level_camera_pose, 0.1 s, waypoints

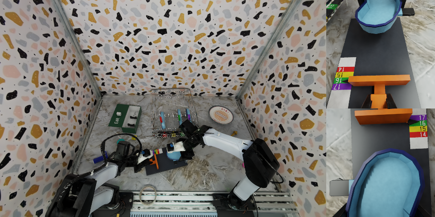R 100 791 326, -44 89 -11, -21 2 98, 69. L -61 813 294, 83 52 21, 24 0 -97, 16. Camera 870, 1 77 64, 100 -2 0
R525698331456589489479502598069 L485703323583552521524500403016

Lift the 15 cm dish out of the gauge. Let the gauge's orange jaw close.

R524697331452587486476502597055 L491702327583551521525499403001
